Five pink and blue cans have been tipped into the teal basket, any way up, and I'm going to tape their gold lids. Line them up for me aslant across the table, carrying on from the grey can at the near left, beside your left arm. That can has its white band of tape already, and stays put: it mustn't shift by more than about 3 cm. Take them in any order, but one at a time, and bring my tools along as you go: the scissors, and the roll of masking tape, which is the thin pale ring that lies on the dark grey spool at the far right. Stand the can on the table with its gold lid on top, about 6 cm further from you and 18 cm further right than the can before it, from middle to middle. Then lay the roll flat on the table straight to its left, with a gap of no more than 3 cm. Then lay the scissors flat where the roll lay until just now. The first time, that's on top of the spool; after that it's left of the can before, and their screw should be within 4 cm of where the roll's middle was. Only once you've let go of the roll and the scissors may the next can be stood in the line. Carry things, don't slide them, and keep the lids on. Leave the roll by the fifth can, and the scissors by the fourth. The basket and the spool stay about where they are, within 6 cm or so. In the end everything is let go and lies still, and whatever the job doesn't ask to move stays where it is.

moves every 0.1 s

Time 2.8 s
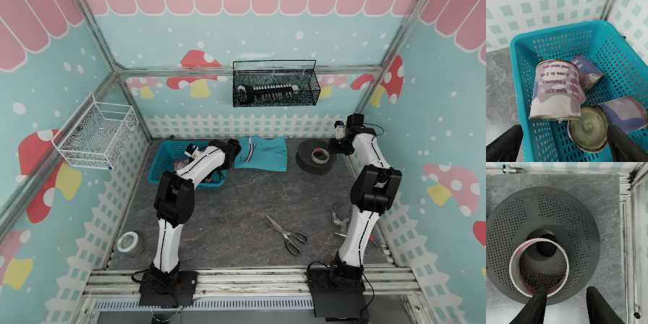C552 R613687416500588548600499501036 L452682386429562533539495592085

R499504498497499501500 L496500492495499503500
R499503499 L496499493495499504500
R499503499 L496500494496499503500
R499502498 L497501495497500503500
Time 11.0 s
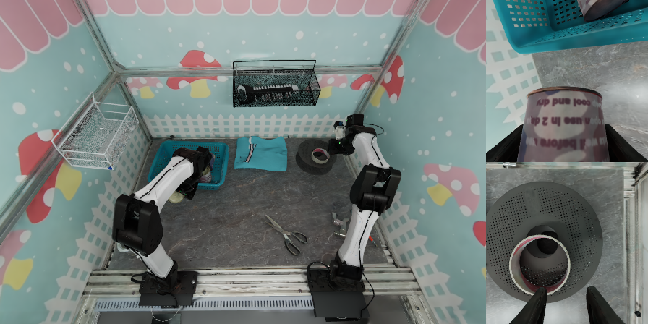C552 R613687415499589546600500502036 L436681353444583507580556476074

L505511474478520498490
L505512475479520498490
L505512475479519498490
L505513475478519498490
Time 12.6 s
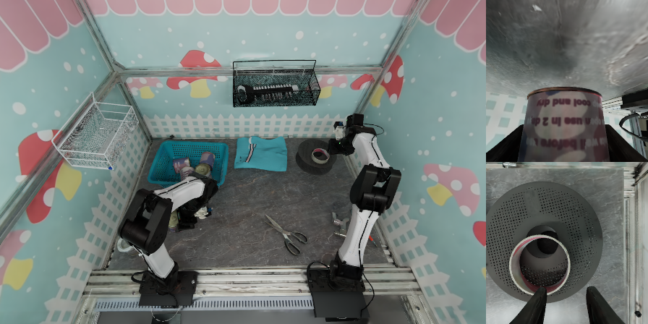C552 R613687415499589546600500502036 L436702331437576484532506406074

L504518491493503497490
L504520490494501498490
L504519490495501498490
L505516491495500498490
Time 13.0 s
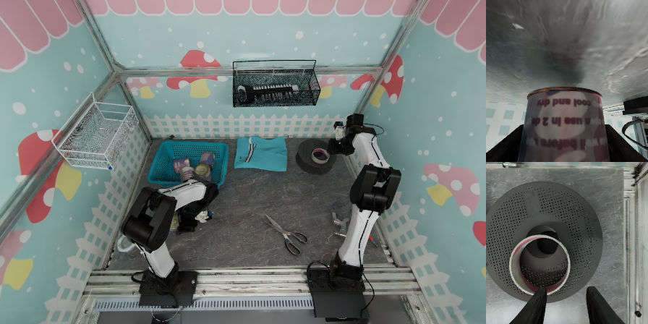C552 R613687415499589546600500502036 L436707330437576484530504405074

L504514492496500498490
L504512492496500498490
L504512491495500498490
L504511490495500498490
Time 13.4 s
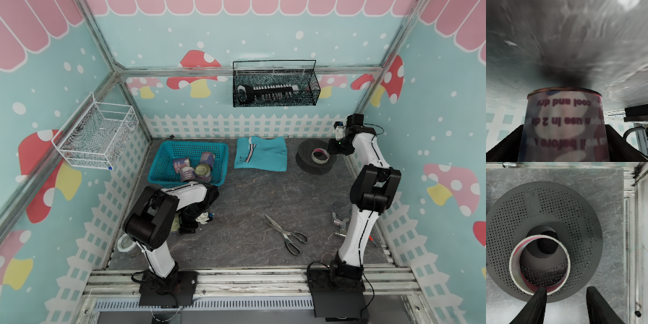C552 R613687415499589546600500502036 L436710330438576484529504404074

L504510490495500499490
L503507490495500499490
L503504491495499499490
L503502492495499499490
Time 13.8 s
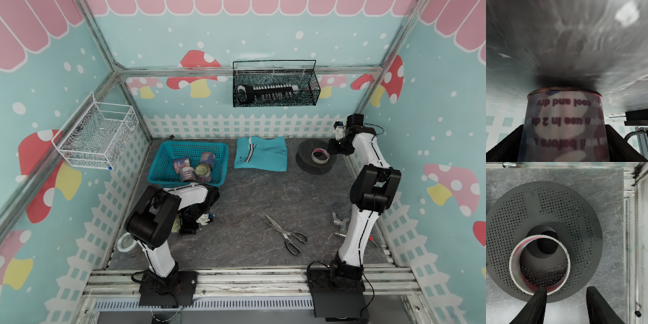C552 R613687415499589546600500502036 L436712330438577484529504404074

L502502491495499499490
L503502491495499499490
L502501492496499499490
L501500493496499499490
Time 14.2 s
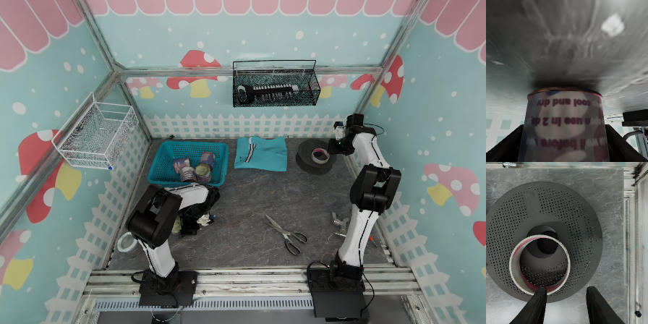C552 R613687415499589546600500502036 L437712329439577483529502404074

L499499494
L499498495
L498498497
L498499498
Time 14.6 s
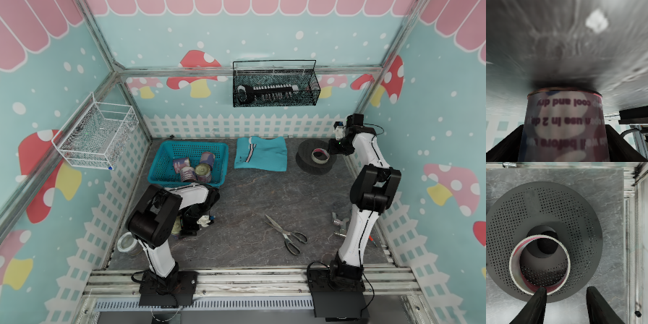C552 R613687415499589546600500502036 L437712327439577480530499405074

hold
hold
hold
hold
R500505503 L500500501501501501520
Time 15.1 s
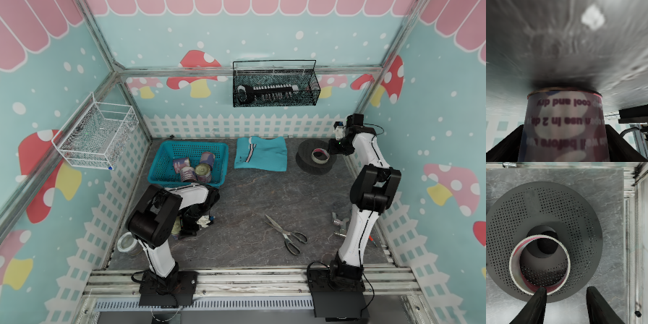C552 R613687415499589546600500502036 L437712327439577480530499405074

R501509506 L500500501501501501520
R501514508 L500500501501500500519
R501518510
R501519511 L503493503
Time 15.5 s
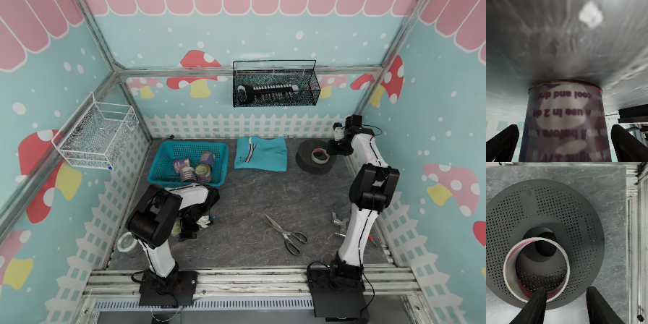C552 R613691417499589545600500502036 L437712327439576480530498405093

R501518512 L505487503
R501517512 L510477505
R501516512 L514470508
R500510510 L512475506503499499500
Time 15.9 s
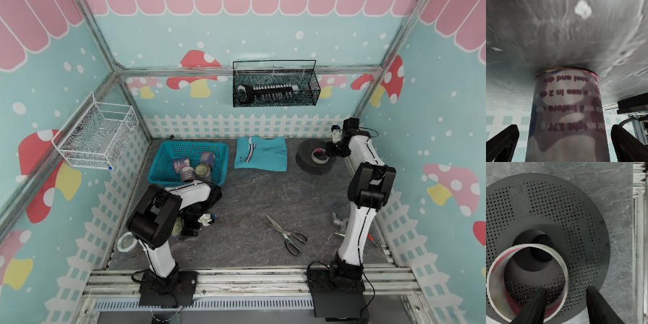C552 R614696419499589545600500502036 L439707328438576481528498404093

R500509510 L510475503502498499500
R499508509 L509476500
R499508509 L511476502502498499500
R499506508 L509482502503498498500
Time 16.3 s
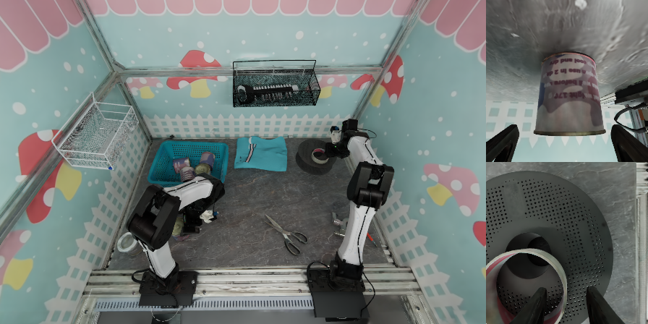C552 R614699420499589545600500502036 L441701329437575481527498404093

R498504508 L507484500502497498500
R498503508 L506485500502497498500
R498503508 L508485502503497497500
R498502508 L509486502503498497500
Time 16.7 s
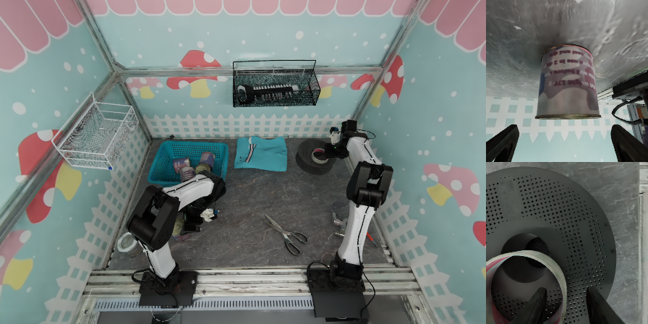C552 R614701420499590544600501502036 L442698329436574480528497404093

R498501508 L508486502503498497500
R498501508 L508486502503498497500
R498501508 L508487502504497497500
R498500508 L507489501504497497500
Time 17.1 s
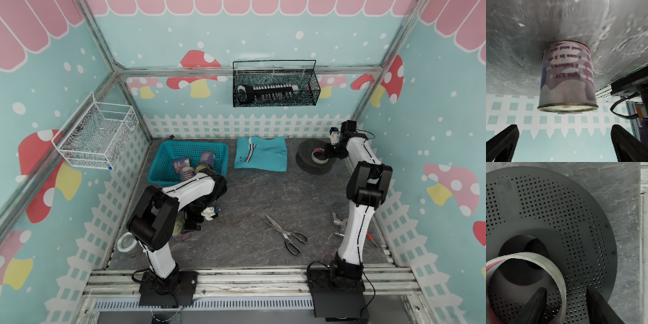C552 R614701421499590544600501502036 L443696330436574480528497404093

R498500507 L506492501503498497500
R498498507 L505494501503498497500
R497498506 L505495502504498497500
R497498506 L505495502504498497500
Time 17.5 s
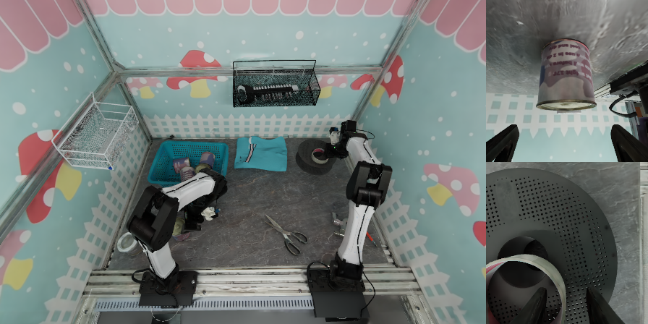C552 R614701422499589545600500502036 L443695329436574479528497404093

R498499505 L505495502504498497500
R499500503 L504495502503498498500
L503497501
hold
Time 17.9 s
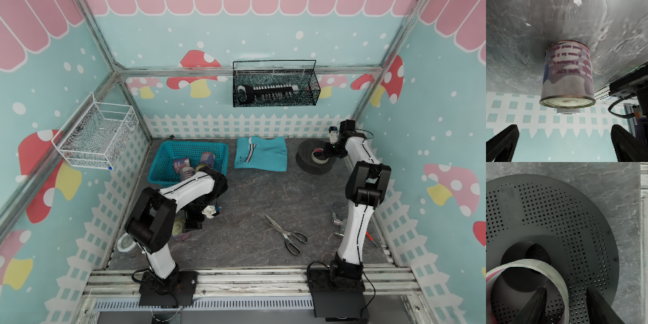C552 R614701423499589546600500502036 L444694330438576481529499404093

hold
hold
hold
hold
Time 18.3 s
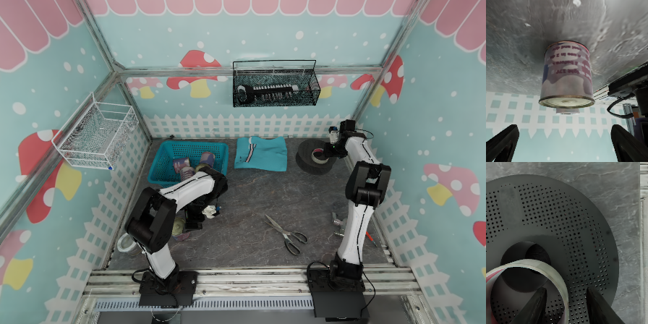C552 R614701423499589546600500502036 L445694330438576480530499405093

R500500500500500500464
R500500500500500500464
R500500500500500500485
hold
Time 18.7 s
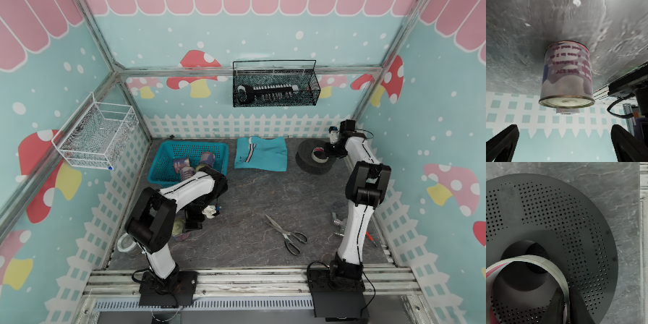C552 R614701423499589546600500501004 L445694330438576480530499405093

hold
hold
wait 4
R500489499 L507497502504499493460
R499478497 L515493503507498486460
